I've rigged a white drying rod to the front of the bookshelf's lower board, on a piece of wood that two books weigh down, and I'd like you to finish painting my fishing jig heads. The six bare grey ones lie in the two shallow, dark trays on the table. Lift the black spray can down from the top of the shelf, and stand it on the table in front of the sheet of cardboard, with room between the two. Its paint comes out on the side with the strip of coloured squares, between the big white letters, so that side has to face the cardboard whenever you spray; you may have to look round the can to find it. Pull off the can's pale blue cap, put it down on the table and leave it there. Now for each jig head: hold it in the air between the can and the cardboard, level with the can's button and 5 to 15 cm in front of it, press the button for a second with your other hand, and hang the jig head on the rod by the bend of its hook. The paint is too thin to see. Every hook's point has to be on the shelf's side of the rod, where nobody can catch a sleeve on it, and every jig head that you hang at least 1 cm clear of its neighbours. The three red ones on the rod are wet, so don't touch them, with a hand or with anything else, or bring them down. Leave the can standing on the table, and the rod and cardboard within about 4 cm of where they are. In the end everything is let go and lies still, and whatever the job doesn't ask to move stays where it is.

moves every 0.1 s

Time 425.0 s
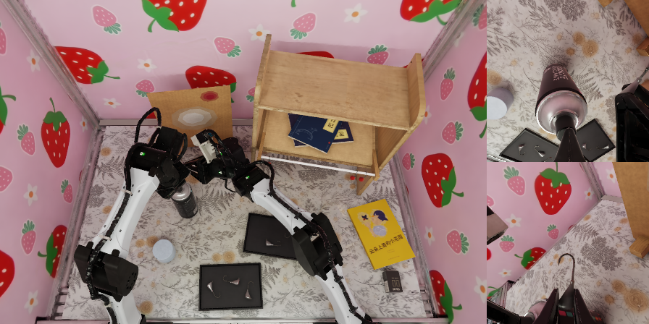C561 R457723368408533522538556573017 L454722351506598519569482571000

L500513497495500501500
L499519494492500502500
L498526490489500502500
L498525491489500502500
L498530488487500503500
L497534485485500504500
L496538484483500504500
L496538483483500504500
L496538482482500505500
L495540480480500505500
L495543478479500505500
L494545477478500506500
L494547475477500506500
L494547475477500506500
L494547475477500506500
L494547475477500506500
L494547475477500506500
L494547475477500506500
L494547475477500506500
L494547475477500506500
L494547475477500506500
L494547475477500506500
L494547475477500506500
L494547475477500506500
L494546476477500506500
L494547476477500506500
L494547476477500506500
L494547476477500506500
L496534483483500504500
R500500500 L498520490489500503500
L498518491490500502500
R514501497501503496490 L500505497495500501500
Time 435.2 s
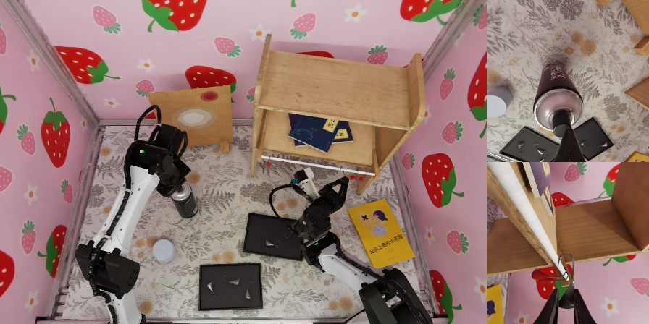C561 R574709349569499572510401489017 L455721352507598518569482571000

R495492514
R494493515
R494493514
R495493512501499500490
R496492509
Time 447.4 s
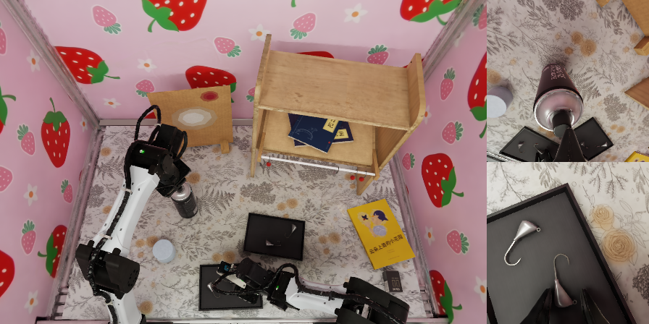C561 R496769290449584519536501593033 L455721352507598518569482571000

R499504498
hold
hold
hold
hold
hold
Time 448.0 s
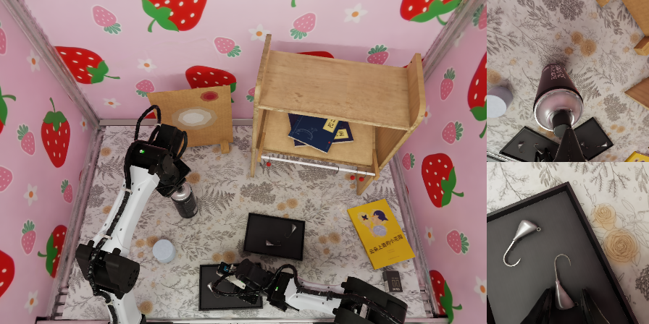C561 R496769290449584519536500593033 L455721352507598518569482571000

hold
hold
hold
hold
R501501499500500500468
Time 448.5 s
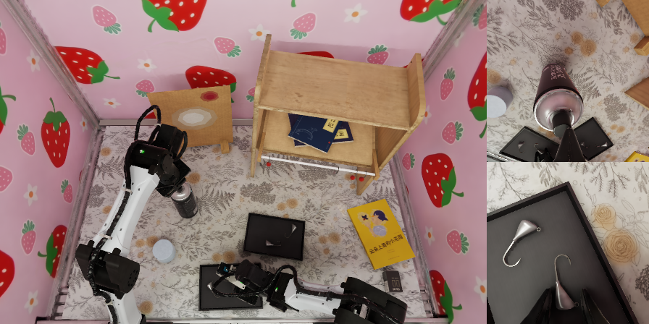C561 R496769290449584520536500593025 L455721352507598518569482571000

R501500498500500500468
R501500498500500499484
R501500499499500499484
R502500499499500499484
hold
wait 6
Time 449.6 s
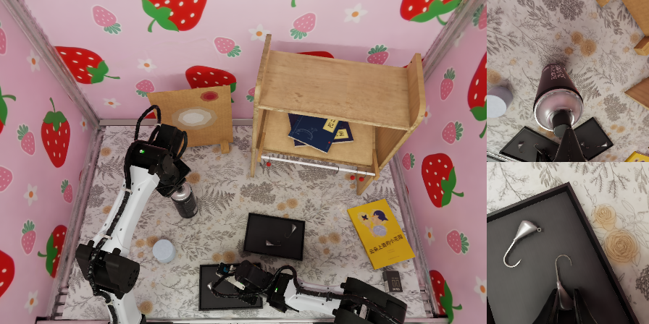C561 R496769290449584520536499593018 L455721352507598518569482571000

hold
R504496498499500498490
R507491497498500497490
R500474501495503502490
R491458506493506507490
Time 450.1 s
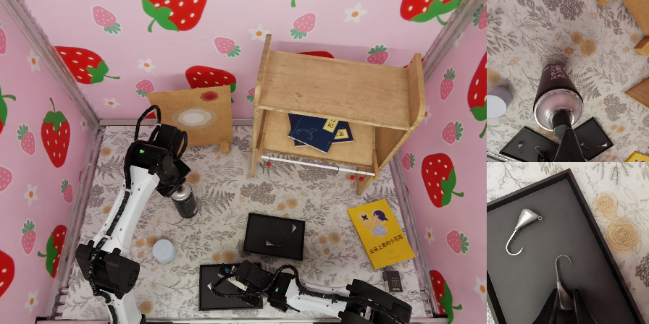C561 R498768288454587517537502593018 L455721352507598518569482571000

R477443517492509516490
R470436527491513522490
R471439532489514524490
R473442531488514524490
R474443533487514525490
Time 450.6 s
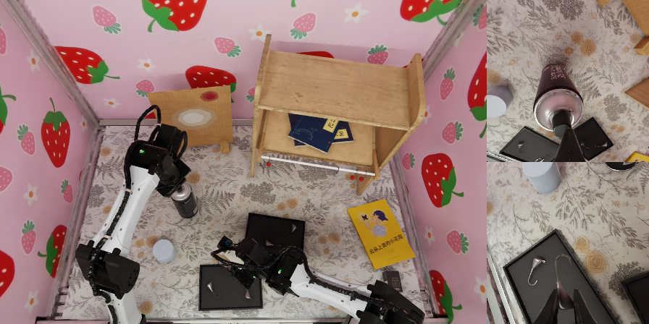C561 R492750299441579516552522583018 L455721352507598518569482571000

R473441534487514526490
R473442539487514526490
R474444543488514525490
R476454544489513522490
R477462544489512520490
